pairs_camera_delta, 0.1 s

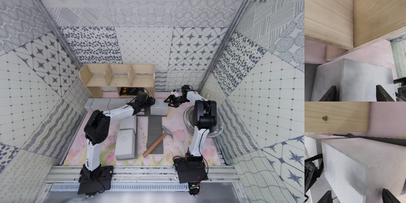R 130 15 860, -79 24 57, 60 50 63, 60. L -3 -2 856, 50 -19 84, 76 -38 -53, 48. Camera 804, 0 -63 -78

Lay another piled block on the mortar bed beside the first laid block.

R: position x=+6 y=+12 z=-14 rotation rx=-6.3 ry=-0.3 rz=+1.3 grip=+1 | L: position x=-17 y=-9 z=-8 rotation rx=+0.4 ry=-4.4 rz=-1.1 grip=+1
